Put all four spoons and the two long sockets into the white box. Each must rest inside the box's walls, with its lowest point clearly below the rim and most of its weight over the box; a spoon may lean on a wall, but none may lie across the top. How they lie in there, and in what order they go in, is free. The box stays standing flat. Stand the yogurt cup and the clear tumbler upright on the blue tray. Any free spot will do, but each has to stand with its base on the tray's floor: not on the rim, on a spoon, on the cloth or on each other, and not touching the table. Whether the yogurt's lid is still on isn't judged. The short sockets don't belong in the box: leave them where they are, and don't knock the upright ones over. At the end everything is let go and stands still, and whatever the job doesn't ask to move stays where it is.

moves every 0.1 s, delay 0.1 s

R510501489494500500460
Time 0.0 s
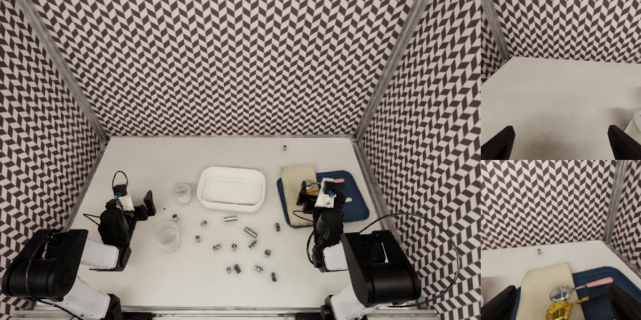C550 R564677373512503599599504488090 L410688376495521598600497506090

R519501478487500500460
R535501458477500500465
R543509445467498500485
R546529435455496501492
R545545431445494503500
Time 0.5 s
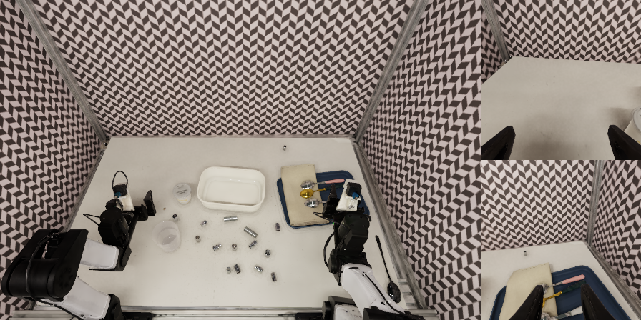C550 R581666359520513597598500480036 L410688376495521598600497506090

R545549422441492505500
R544547412441491507500
R536547410442489510500
R525547415445487511500
R509556431447485513500
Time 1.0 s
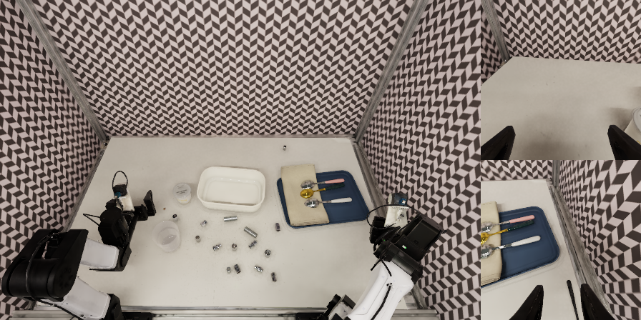C550 R611676331527568568596488474036 L410688376495521598600497506090

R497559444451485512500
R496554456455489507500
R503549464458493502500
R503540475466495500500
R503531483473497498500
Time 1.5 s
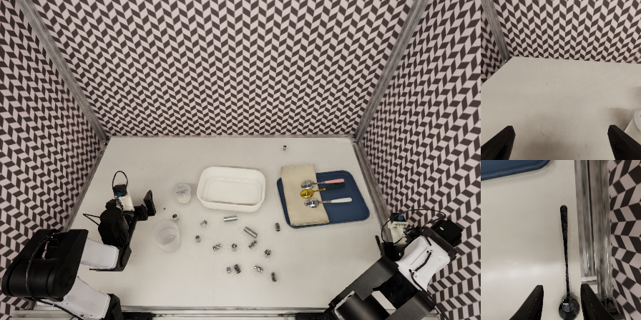C550 R611700317508597523599494492036 L410688376495521598600497506090

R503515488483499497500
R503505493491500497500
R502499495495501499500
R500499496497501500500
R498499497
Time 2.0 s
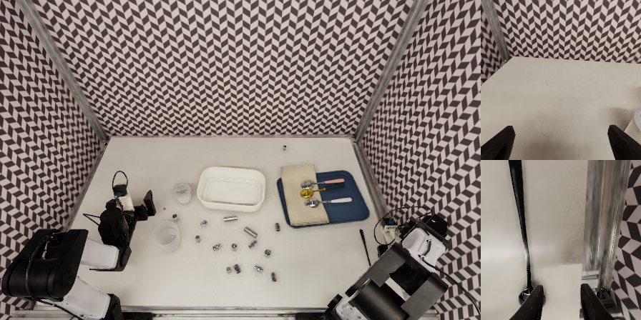C550 R612704315511599510599489495036 L410688376495521598600497506090

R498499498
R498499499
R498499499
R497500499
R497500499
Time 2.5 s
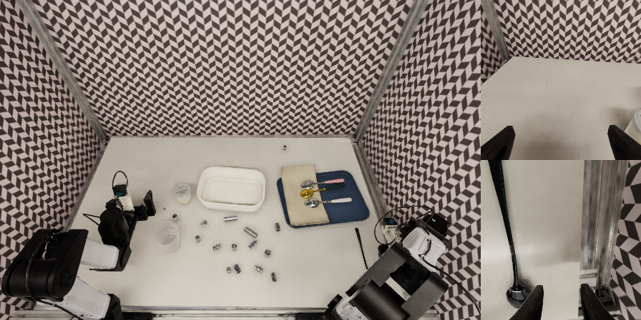C550 R612704315512599509599489494036 L410688376495521598600497506090

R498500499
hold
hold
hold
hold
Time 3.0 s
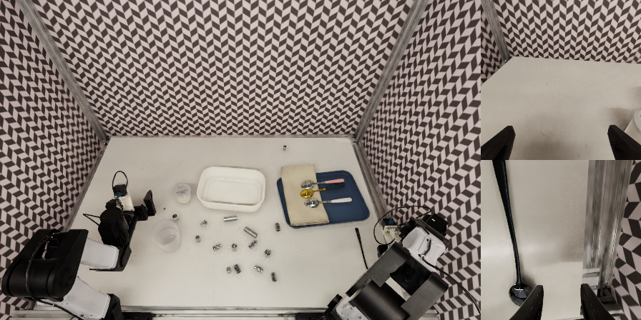C550 R612704315510599509599490494036 L410688376495521598600497506090

R492494504498500502500
R483489508496501505500
R468491515494502507500
R457497516493503509500
R459508509492504509500
R470514503493506508500
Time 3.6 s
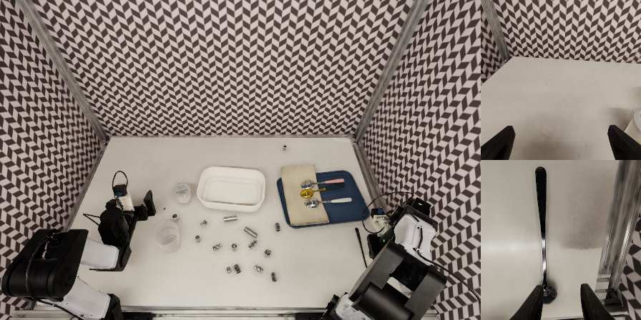C550 R601701322504600504600496498036 L410688376495521598600497506090

R485512499496507505500
R492508497498505503500
R494505497499503502500
R495504497
R495504497
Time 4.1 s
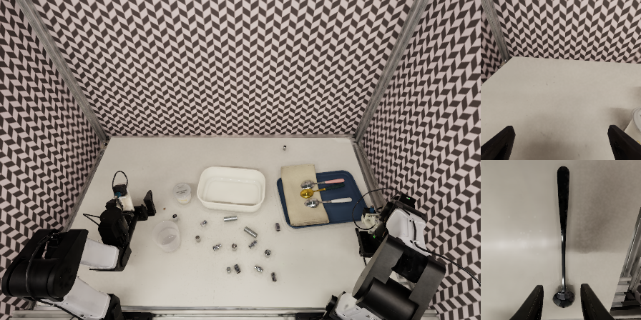C550 R598703323501600501600499493036 L410688376495521598600497506090

R495504496
R495504496
R496504497
R497502499
hold
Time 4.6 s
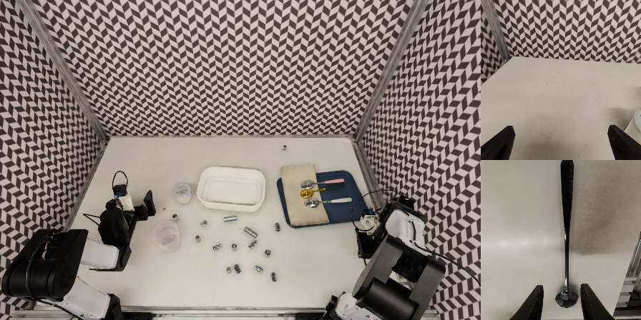C550 R597704322500600500600500492036 L410688376495521598600497506090

hold
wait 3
R502502499
R503504497
R503504496
R504505495
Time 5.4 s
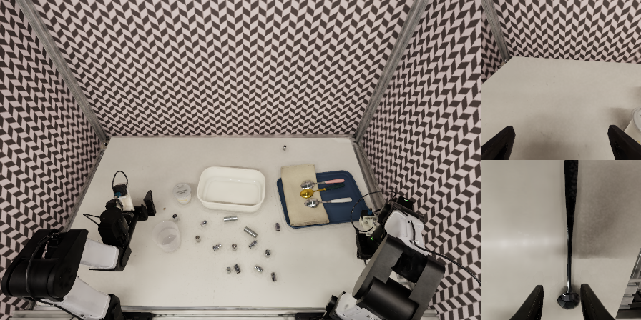C550 R596705321499600500600501492036 L410688376495521598600497506090

R506505495
R506504495
R506504495
R506505495501498499500
R506504495
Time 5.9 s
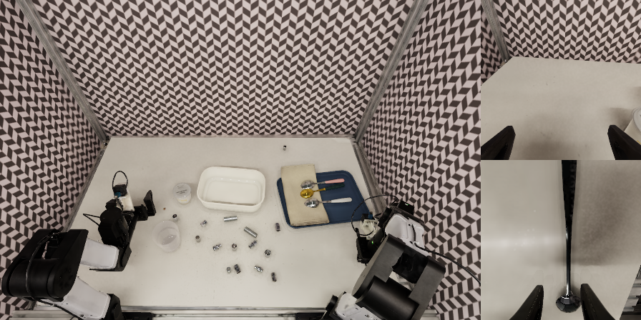C550 R597708319499600499600501492036 L410688376495521598600497506090

R506505496
R506505497
R505505498
R505507498
R504508499
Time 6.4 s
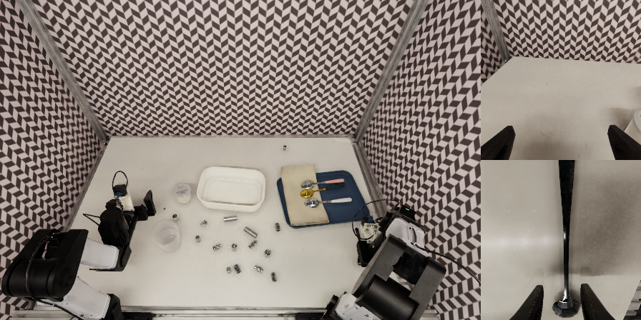C550 R598710318499600500600501493036 L410688376495521598600497506090

R504508499
R504509499
R504509500
R503509499
R503508499
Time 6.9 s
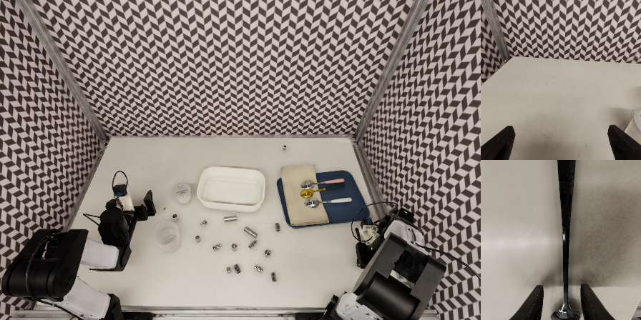C550 R598713318499600500600501493036 L410688376495521598600497506090

R503508500
R504508500
R500500500
R500500500
R500499500
hold
R502499500500500500465
R502499500500500500465
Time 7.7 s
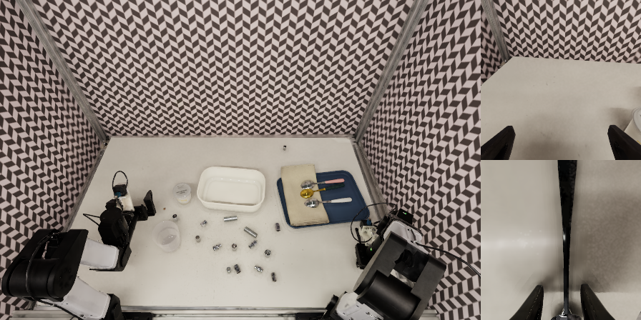C550 R598713318500600500600500493014 L410688376495521598600497506090

R502499500500500500487
R502499500500500500493
R501499500500500500493
R501499501500500500493
R501493501
R501486501
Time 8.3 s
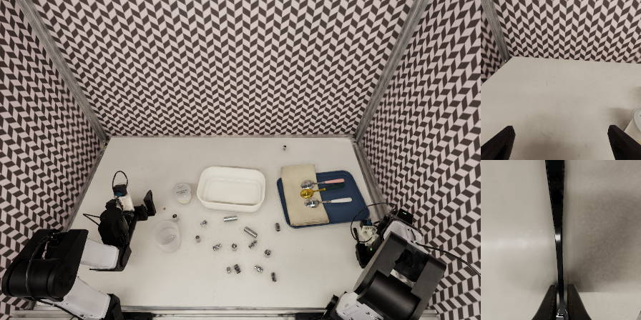C550 R598713318499600500600501493009 L410688376495521598600497506090

R501487501
R501490501
R500493500
R500494500
R501494501
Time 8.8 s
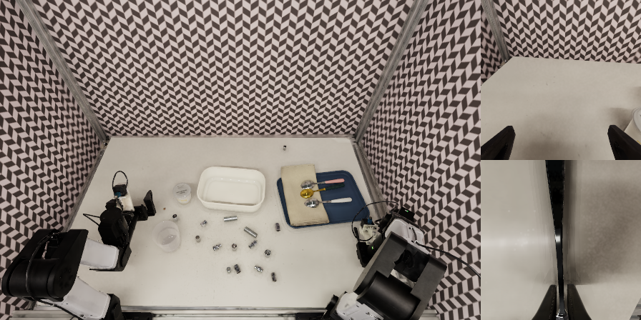C550 R598712317498600499600502493009 L410688376495521598600497506090

R502494502
R502495502
R502496502
R501498501
hold
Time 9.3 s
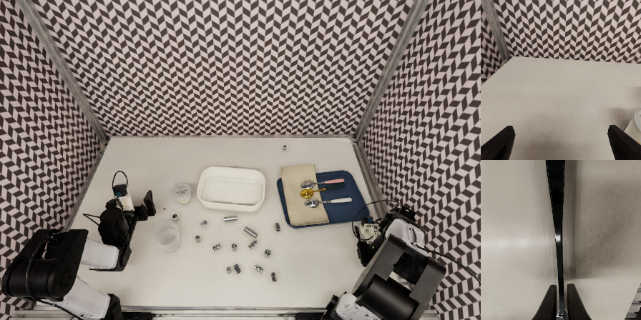C550 R598710318499600500600501493009 L410688376495521598600497506090

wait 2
R500486500
R500472500
R499451501501492499493
R496439499500484500493
R471446508498475502493
